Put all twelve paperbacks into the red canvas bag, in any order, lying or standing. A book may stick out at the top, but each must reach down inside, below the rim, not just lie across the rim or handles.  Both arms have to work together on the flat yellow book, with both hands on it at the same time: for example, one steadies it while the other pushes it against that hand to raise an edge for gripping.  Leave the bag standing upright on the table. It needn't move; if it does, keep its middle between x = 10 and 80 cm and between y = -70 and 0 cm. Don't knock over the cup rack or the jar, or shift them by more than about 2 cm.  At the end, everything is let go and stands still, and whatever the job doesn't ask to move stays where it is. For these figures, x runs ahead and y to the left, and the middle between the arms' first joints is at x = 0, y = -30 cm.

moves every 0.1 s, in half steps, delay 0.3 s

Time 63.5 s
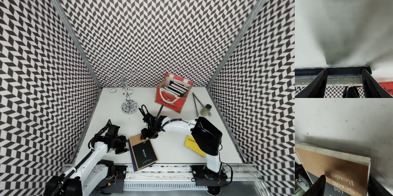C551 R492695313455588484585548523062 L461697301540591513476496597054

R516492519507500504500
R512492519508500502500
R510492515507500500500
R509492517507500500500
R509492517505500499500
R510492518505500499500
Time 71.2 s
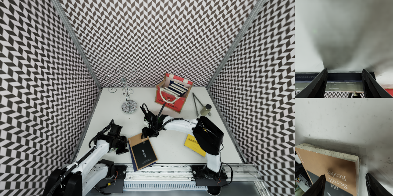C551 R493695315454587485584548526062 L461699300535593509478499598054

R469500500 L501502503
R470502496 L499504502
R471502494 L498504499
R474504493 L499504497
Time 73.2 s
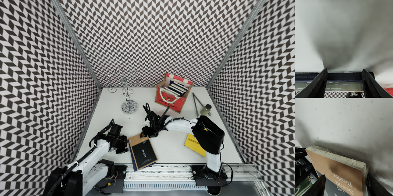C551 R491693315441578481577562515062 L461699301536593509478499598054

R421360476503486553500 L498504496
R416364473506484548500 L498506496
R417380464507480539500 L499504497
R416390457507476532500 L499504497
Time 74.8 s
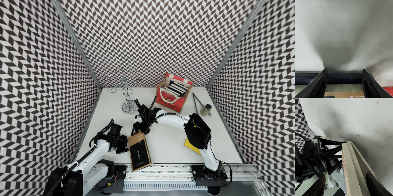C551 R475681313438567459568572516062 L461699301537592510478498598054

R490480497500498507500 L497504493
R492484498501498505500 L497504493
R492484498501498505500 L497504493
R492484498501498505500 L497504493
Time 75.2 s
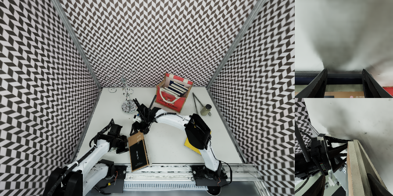C551 R474678312438566458566573517062 L461699301537592510478498598054

R492486498501498505500 L497504493
R494488499501498505500 L497504493
R494490499 L497504493
R496490500 L497504493
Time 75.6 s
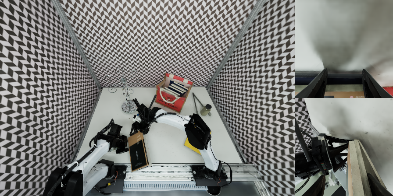C551 R474678312437566458566574517062 L461699301537592510478498598054

R496492500 L497504493
R496492500 L497504493
R496492500 L497504493
R496492500 L497504493
R496492500 L497504493
R496492500 L497504493
R496494500 L497504493
R497494501 L497504493
R497496501 L497504493
L497504493
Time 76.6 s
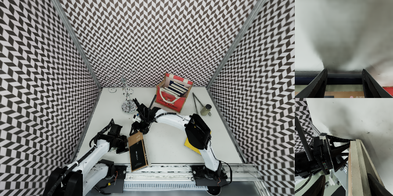C551 R473677312437565457565574517062 L461699301537592510478498598054

L497504493
R503502502 L497504493
R503504502 L497504493
R503504502 L497504493
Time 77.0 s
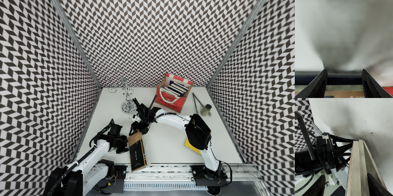C551 R473676312436564457563575518062 L461699301537592510478498598054

R503504502 L497504493
R503504502 L497504493
R503504502 L497504493
R509510505501502498460 L494500487496502502500
R515518507501502498460 L490498482493504503500
R515518507501502498460 L482490475492506502500
R497498498499498509474 L478484466490512501500
R490492497499498509477 L463472457490514501500
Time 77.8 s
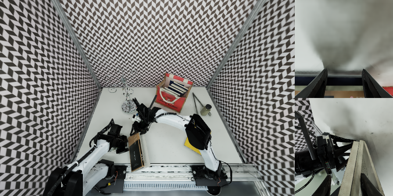C551 R474677312437565458565574517035 L461699301536593510478498598054

R498494496497500505478 L449460449488514500500
R510500499494502499478 L441440451489510498500
R522508499491504492490 L442426453490510497500
R523484500499504490490 L449426457491510495500
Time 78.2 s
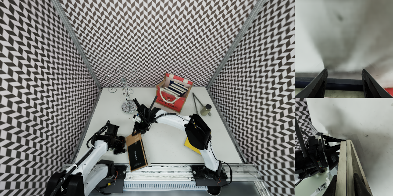C551 R473678313436565459563575521023 L456698299534593510481497598054

R521458496510502492490 L457432458490508494500
R531420500524500498490 L472444465491506492500
R540388508539498505490 L483452474492502493500
R555370510550496514490 L497466477492502493500
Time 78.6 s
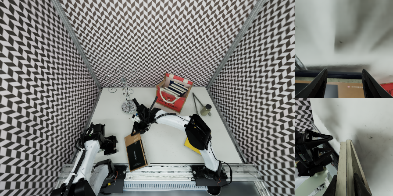C551 R472677313435565460561576523023 L443690298532594512478495598054

R571370510555494517490 L507474481492500493500
R588390513557494513490 L510478483492500493500
R595408517557496511490 L509478485492498493500
R601422530558500509490 L508478486492498493500
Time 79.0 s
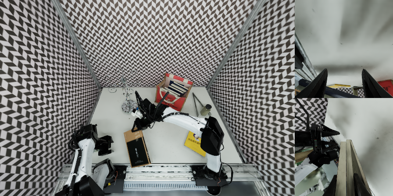C551 R476656313429565472552575542023 L439686297532594512479494598054

R602428536559502510490 L508478486494496494500
R602426540562502509490 L509482489494496494500
R599422541564502510490 L510490487494498494500
R599420545567504510490 L507496488493498496500
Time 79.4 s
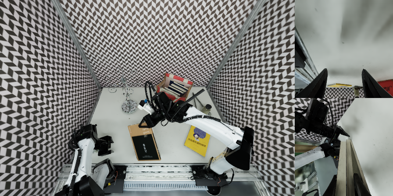C551 R490634312421560486538565566023 L439685296532594511480495598054

R598422550567504510490 L504498493
R598424554566506507490
R594424557566506507490
R592418564567506505490
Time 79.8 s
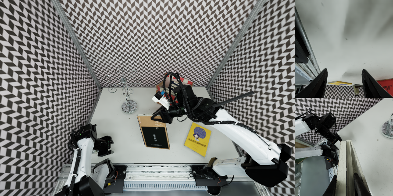C551 R506617316414551504531544584023 L440683295535593509480498598054

R590406568570506507490
R588398579573508507490
R588398583575510503490
R584406597573512499490
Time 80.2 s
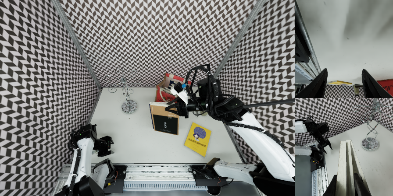C551 R523605323412543522532519593023 L440683294535593508479499598054

R580412611571512494490
R573430635564514490490
R568446655560514485490
R560466664551514484490
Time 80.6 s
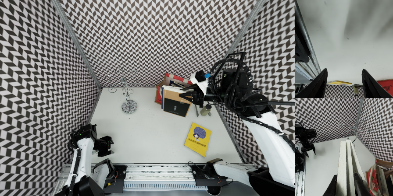C551 R538590333413530539538491592023 L440683294535593508479499598054

R553474665544512485490
R542484656538510488490
R534488646533508492490
R527496633529508494490
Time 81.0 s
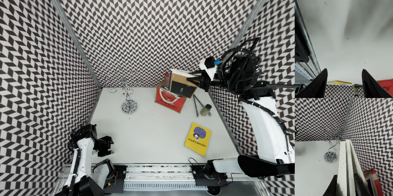C551 R548583353416524549542470586023 L440683294535593508479499598054

R523498626525508497490
R520502615525508497490
R521504606523508497490
R520502580521510496490
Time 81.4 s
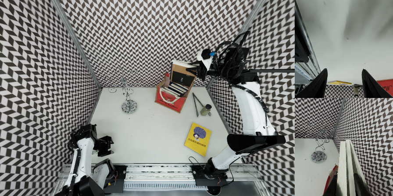C551 R552583372417521551541463583023 L440683294535593508479499598054

R520494556519510495490
R519490539518512497490
R519484535519512495490
R519488535516512496490
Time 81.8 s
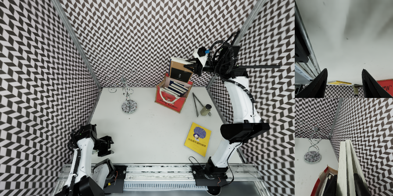C551 R552586383416520551541461583023 L440683295535593509479499598054

R519490535515512495490
R517492534515512495490
R515496530512510496490
R512502523507508497490
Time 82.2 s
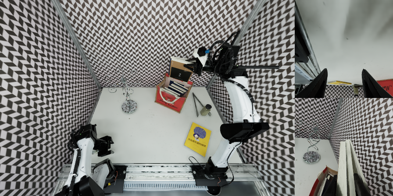C551 R552585383416519551541459582023 L440683295535593509479499598054

R507504516504504498490
R502502508
hold
R499494495
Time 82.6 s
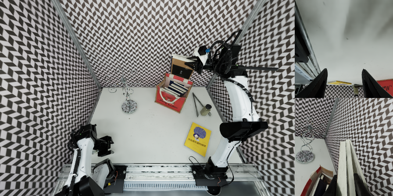C551 R554585387418517555543454578023 L440683295535593509479499598054

R499494495
R499496495
R499496495
R499496495
